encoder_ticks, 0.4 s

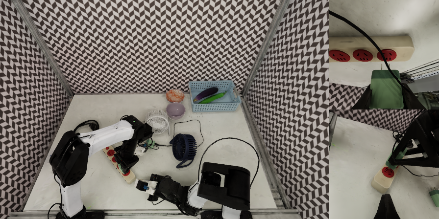R joints 73 101 18 64 9 -20, 142 57 73, 43 84 -32, 88 -31 36, 0. L joints -43 111 84 -88 -3 5, 198 140 93, -29 33 -90, -75 -66 0, 40. Camera -115 -55 875, 64 1 -77, 0 -100 -1
2874,3198,2253,2781,2148,1821,0,1563,3309,2999,1048,2011,2105,40

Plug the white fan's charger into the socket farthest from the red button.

2873,3195,2253,2777,2147,1821,0,1563,3303,3005,1045,2012,2103,0
